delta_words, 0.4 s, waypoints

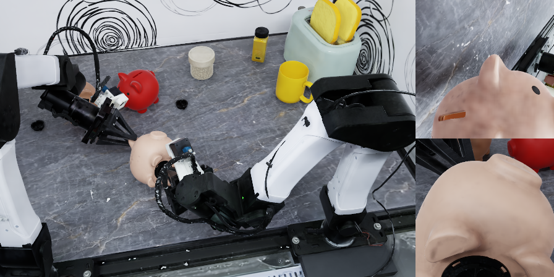R -81 670 472, -60 33 73, 79 7 61, 8. L -179 656 560, 82 55 -15, 55 -83 1, 18. Camera 780, 0 76 65, 100 0 0

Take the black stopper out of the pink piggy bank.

R left 5 up 2 near 4 ccw 1 close 1 L close 18
